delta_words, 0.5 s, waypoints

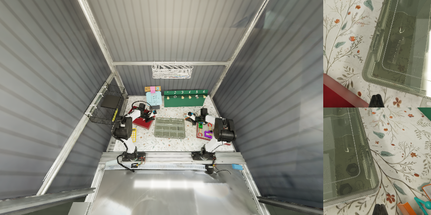R 251 832 477, -77 56 30, 32 -6 94, 0. L -99 830 488, 65 75 12, 18 -1 -98, 0. Camera 897, -1 79 61, 100 2 0

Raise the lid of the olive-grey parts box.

R left 10 down 12 near 13 tipnear 3 tipleft 2 L right 4 down 13 near 2 tipnear 1 cw 1 tipright 3
